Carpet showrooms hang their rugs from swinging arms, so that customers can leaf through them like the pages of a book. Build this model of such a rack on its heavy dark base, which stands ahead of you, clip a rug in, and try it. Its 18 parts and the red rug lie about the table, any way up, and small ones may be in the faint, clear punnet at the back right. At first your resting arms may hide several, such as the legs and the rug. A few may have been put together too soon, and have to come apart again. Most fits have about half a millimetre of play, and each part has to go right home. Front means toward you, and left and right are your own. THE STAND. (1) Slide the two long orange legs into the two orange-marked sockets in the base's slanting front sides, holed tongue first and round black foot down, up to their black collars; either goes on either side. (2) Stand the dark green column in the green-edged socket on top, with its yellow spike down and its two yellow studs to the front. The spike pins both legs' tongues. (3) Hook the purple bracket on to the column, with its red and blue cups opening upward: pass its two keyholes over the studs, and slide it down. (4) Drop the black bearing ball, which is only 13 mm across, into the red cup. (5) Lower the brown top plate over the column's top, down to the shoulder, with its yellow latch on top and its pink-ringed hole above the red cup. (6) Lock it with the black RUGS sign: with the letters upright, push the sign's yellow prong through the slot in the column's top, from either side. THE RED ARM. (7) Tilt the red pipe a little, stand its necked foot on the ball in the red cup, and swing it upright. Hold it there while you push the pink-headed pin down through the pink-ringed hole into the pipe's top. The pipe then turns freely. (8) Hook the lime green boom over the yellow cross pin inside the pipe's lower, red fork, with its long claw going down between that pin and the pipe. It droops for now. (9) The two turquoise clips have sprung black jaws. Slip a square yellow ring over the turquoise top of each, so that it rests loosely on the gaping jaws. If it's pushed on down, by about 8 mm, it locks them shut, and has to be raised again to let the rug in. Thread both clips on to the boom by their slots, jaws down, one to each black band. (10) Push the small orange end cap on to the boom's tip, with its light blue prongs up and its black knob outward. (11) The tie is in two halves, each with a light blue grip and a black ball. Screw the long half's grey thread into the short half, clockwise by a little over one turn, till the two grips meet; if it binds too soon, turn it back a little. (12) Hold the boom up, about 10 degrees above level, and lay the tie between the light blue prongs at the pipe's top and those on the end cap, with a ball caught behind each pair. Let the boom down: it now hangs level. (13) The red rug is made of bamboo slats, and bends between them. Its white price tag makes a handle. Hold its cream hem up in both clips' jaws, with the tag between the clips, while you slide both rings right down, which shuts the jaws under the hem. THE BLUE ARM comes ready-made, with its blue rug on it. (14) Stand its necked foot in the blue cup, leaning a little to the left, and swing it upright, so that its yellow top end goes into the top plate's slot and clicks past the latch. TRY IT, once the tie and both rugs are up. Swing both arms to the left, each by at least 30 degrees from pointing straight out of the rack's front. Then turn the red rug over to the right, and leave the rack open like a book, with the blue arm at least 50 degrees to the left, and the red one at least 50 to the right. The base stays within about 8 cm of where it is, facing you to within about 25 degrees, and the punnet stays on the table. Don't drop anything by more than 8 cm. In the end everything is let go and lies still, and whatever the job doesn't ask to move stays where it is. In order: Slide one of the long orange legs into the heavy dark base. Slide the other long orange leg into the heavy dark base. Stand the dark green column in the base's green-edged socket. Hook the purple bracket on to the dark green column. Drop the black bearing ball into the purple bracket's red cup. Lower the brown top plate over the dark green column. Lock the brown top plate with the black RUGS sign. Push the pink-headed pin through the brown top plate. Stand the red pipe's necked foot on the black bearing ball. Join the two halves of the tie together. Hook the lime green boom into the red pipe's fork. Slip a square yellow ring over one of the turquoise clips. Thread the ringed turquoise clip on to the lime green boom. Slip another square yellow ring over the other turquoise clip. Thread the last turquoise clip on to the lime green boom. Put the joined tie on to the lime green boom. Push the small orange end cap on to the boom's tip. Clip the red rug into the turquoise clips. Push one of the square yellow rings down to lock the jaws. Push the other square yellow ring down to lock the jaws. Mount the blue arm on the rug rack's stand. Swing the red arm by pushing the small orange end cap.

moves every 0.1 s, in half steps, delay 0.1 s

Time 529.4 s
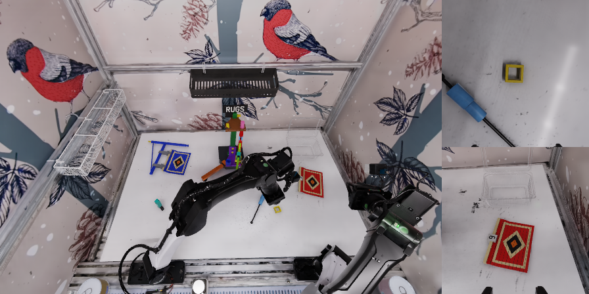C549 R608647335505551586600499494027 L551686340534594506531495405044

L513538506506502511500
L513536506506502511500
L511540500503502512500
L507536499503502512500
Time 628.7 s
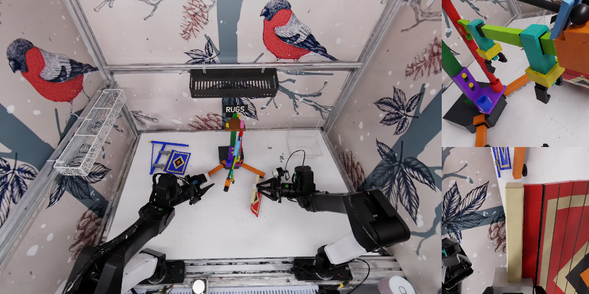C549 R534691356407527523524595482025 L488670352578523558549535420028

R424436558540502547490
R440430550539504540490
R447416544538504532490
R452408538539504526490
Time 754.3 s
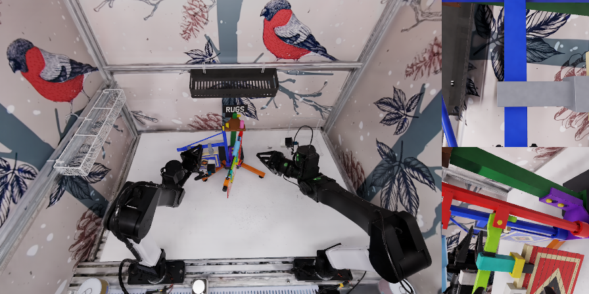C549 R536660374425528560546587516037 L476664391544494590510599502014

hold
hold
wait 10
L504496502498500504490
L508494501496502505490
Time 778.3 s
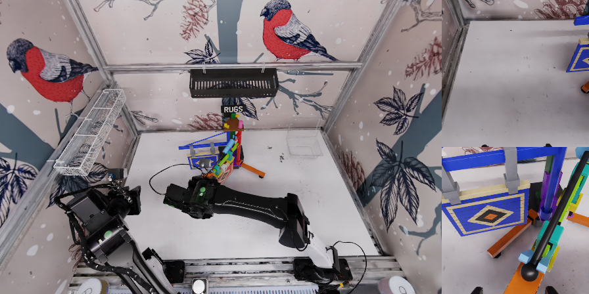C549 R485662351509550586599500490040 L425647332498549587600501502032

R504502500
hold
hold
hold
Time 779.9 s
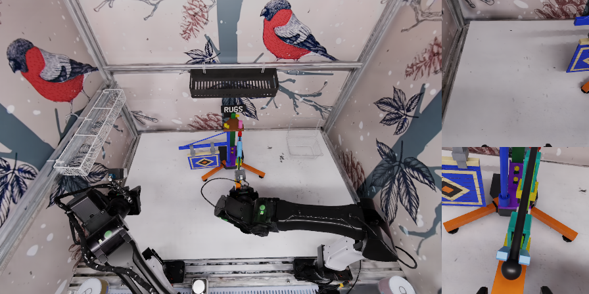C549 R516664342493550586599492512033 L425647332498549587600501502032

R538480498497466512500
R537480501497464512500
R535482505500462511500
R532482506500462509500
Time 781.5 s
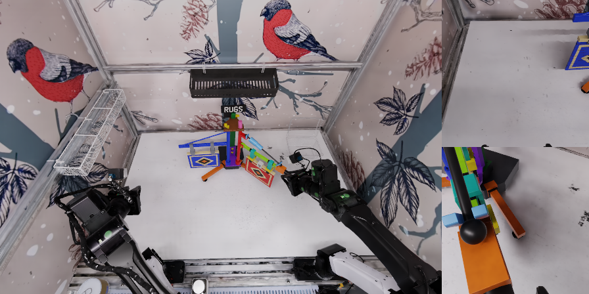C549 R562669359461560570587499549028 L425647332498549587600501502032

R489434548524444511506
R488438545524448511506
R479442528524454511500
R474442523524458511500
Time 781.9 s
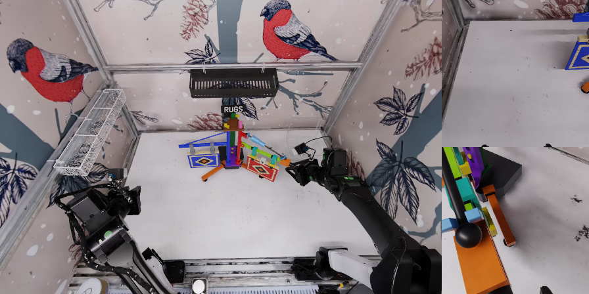C549 R567668368451560563580501560033 L425647332498549587600501502032

R477444522522462510500
R480450520520468509500
R485456518518472508500
R481458513516472507500
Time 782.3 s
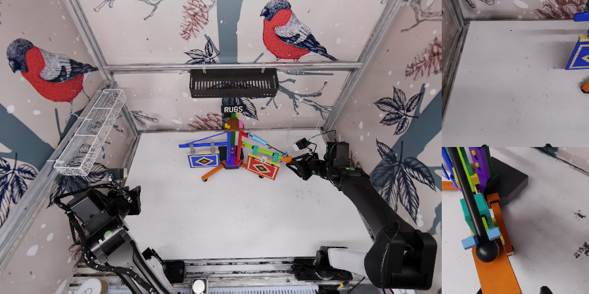C549 R567666372444558560573500568033 L425647332498549587600501502032

R484456517516474507500
R482458511516478507500
R483458508516480509500
R482460510514480508500
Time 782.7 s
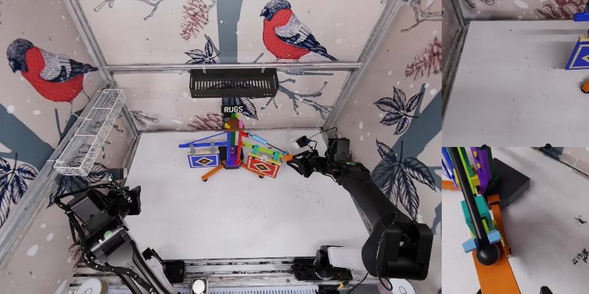C549 R568666374441557557570500572033 L425647332498549587600501502032

R486458516514480508500
R486460516514480508500
R483460508516480509500
R481462503516482509500
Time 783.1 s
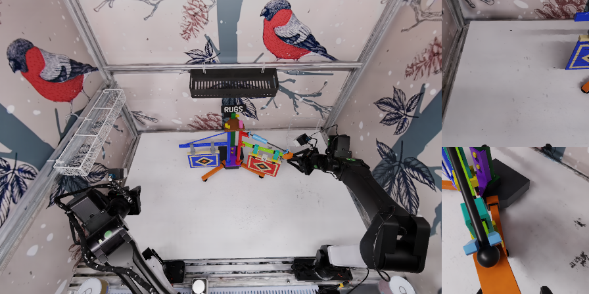C549 R569665376440557556568500573033 L425647332498549587600501502032

R480462500516484509500
R480462500514484508500
R480462500514486508500
R480462500514486508500
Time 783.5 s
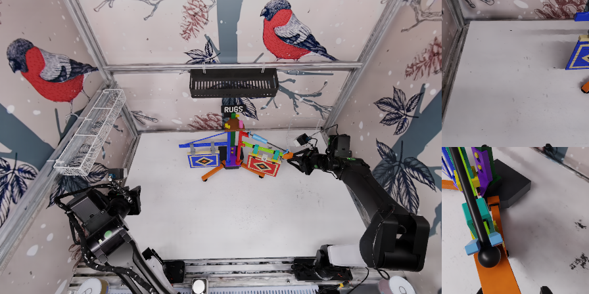C549 R569665376439557555567499574033 L425647332498549587600501502032

R482466501512488508500
R487472501510490507500
R491480500508492506500
R496488500505496502500
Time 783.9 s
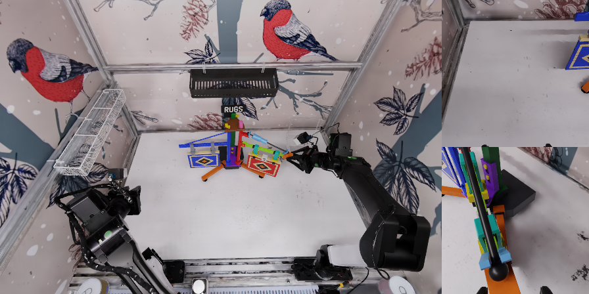C549 R567662376435553554563498577033 L425647332498549587600501502032

R497494501
hold
hold
hold
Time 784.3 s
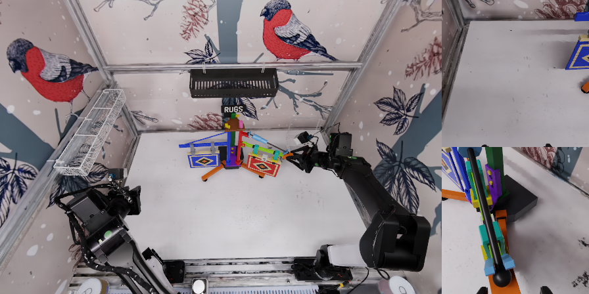C549 R566661376434551554562498578033 L425647332498549587600501502032

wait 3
R503500499500502500510
R502500501500502500510
R516490490500502500506
R527482479
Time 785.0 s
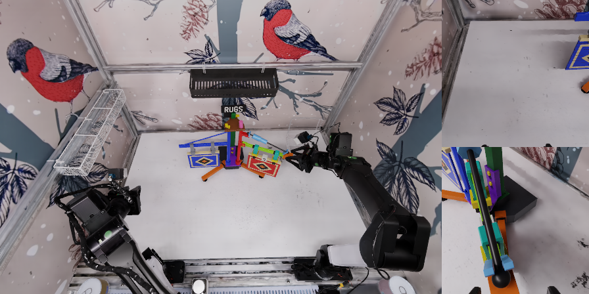C549 R567660377434551555562497578042 L425647332498549587600501502032

R543474458496504498500
R550470442492506499500
R533482447491502500500
R524500441484512497500
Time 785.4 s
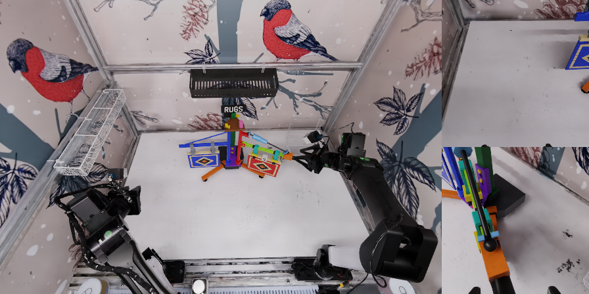C549 R575655373438551559567494574043 L425647332498549587600501502032

R522520436476522496500
R532528429472532494500
R540540426466540493500
R545552428461546494500
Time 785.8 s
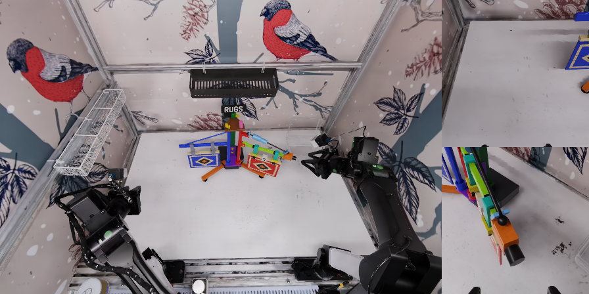C549 R578651364446555564573493568043 L425647332498549587600501502032

R546558431459548495500
R546558433459548493500
R544552441463544494500
R539550447465538495500
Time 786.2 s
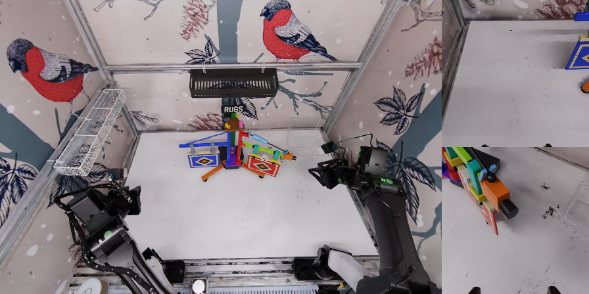C549 R584653355462563567585496552043 L425647332498549587600501502032

R528548462470528498500
R524546467474524499500
R520542470476520500500
R518538469478518499500
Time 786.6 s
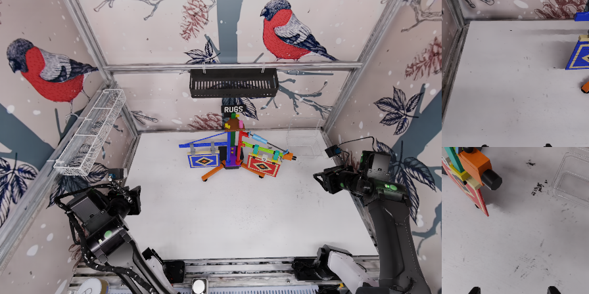C549 R588656351473570566591497541043 L425647332498549587600501502032

R518536471478518499500
R518534471480518500500
R517534472480518500500
R517532472481516498500
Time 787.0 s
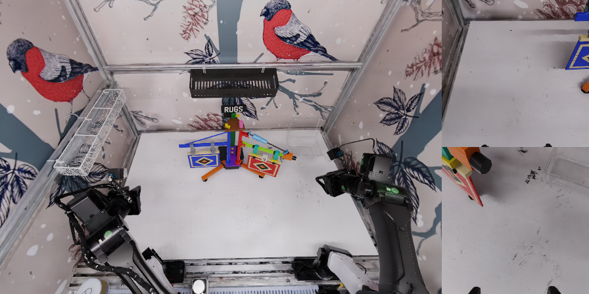C549 R590657348478573565594498534043 L425647332498549587600501502032

R512530477483512499500
R508530482485510500500
R506526487486506502500
R505526489488506501500
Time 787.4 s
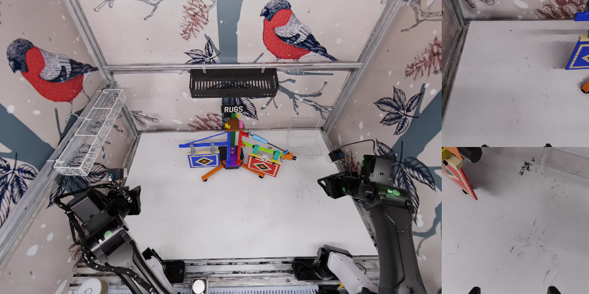C549 R591657346482574564595497530043 L425647332498549587600501502032

R502524490488504501500
R502524490490504502500
R501522492490502502500
R501518494493502501500
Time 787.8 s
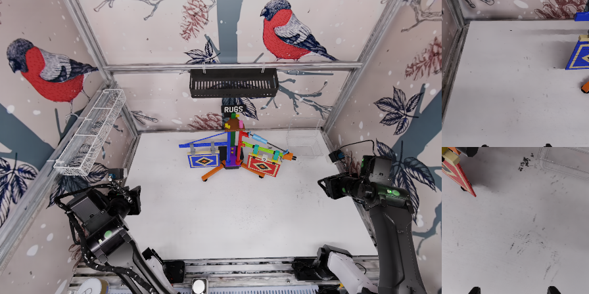C549 R592659345482576563596498529043 L425647332498549587600501502032

R502510496
R501504498
R500502500
hold
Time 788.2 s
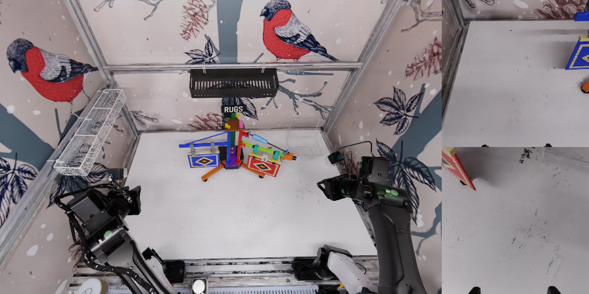C549 R592661344483578561596499528043 L425647332498549587600501502032

hold
hold
hold
hold
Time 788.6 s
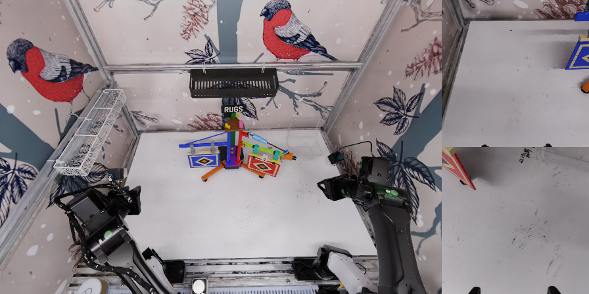C549 R592661344483578561596500528043 L425647332498549587600501502032

hold
hold
hold
hold
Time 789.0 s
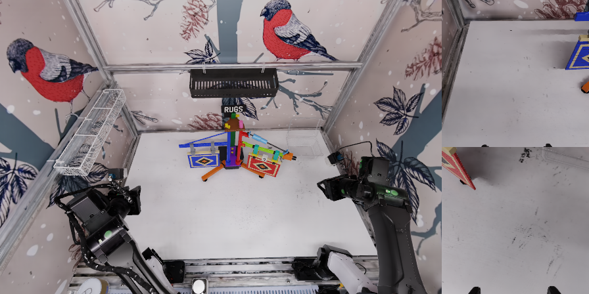C549 R592661344483578561596500528043 L425647332498549587600501502032

hold
hold
hold
hold
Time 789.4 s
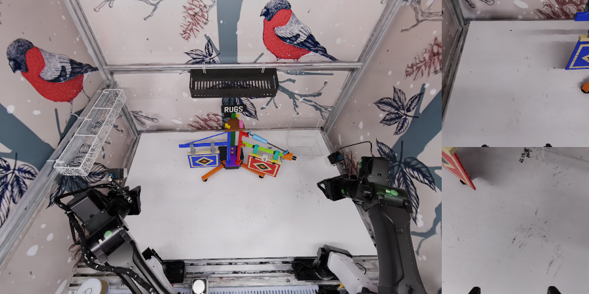C549 R592661344483578561596500528043 L425647332498549587600501502032

done
